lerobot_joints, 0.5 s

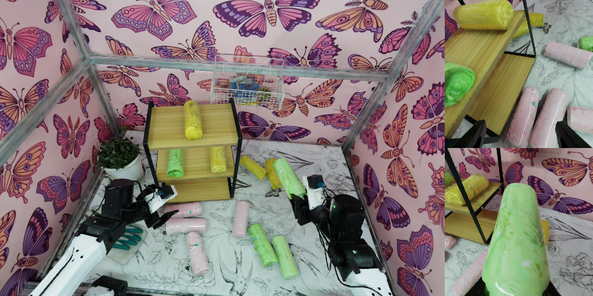R joints 7 46 36 -11 -18 -7, 299 -215 247, 84 42 -34, 45 -89 1, 41. L joints -9 52 36 -21 30 41, 269 180 189, 61 -60 -52, -78 -55 -29, 70. Camera -102 2 882, 67 3 -75, 7 -100 3
{"right_j1.pos": 7.0, "right_j2.pos": 46.2, "right_j3.pos": 36.4, "right_j4.pos": -11.2, "right_j5.pos": -18.5, "right_j6.pos": -7.5, "right_grip.pos": 46, "left_j1.pos": -8.7, "left_j2.pos": 51.7, "left_j3.pos": 35.8, "left_j4.pos": -21.3, "left_j5.pos": 29.8, "left_j6.pos": 40.9, "left_grip.pos": 78}

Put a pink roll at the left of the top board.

{"right_j1.pos": 22.9, "right_j2.pos": 53.2, "right_j3.pos": 51.7, "right_j4.pos": -12.8, "right_j5.pos": 1.9, "right_j6.pos": 0.8, "right_grip.pos": 27, "left_j1.pos": 3.9, "left_j2.pos": 64.0, "left_j3.pos": 27.0, "left_j4.pos": -20.4, "left_j5.pos": 55.7, "left_j6.pos": 77.3, "left_grip.pos": 78}
